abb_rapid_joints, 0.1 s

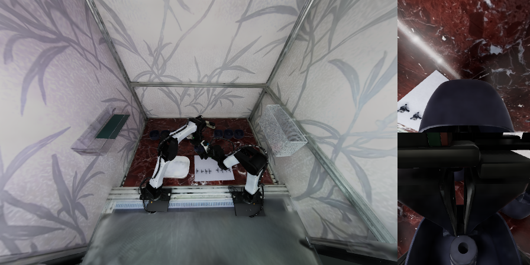R joints 40 109 34 56 -10 -3, 329 12 85, 61 73 -31, 77 -64 0, 84. L joints -34 130 116 -78 7 -88, 346 38 97, -9 -10 -99, 79 -61 -1, 10. Camera -140 32 867, 63 0 -78, 3 -100 2
T_ROB_R: MoveAbsJ [39.5,109.1,34.1,56.3,-9.9,-3.1], vmax, fine, tool0;
T_ROB_R: g_MoveTo 84.3;
T_ROB_L: MoveAbsJ [-34.1,129.6,116.4,-77.8,7.5,-87.7], vmax, fine, tool0;
T_ROB_L: g_MoveTo 9.8;

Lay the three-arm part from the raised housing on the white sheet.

T_ROB_R: MoveAbsJ [39.6,109.6,33.8,57.4,-9.6,-3.0], vmax, fine, tool0;
T_ROB_R: g_MoveTo 77.5;
T_ROB_L: MoveAbsJ [-34.2,130.2,122.9,-85.1,7.3,-87.7], vmax, fine, tool0;
T_ROB_L: g_MoveTo 4.3;
